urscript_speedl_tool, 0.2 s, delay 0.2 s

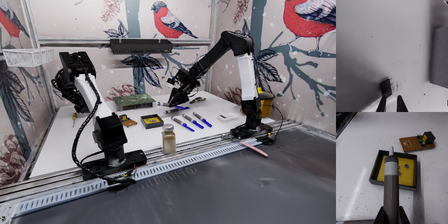R 12 302 874, -70 57 -44, -53 0 85, 18. L -428 366 949, 38 73 57, 71 -63 32, 15. Camera 390, 0 37 93, 100 0 0

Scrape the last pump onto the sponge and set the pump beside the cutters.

speedl(in_tool([0.000, 0.000, 0.000, 0.00, 0.00, 0.00]), a=5) # right
rq_move(255) # right
speedl(in_tool([-0.036, 0.094, -0.086, -0.01, 0.01, 0.02]), a=5) # left
rq_move(146) # left
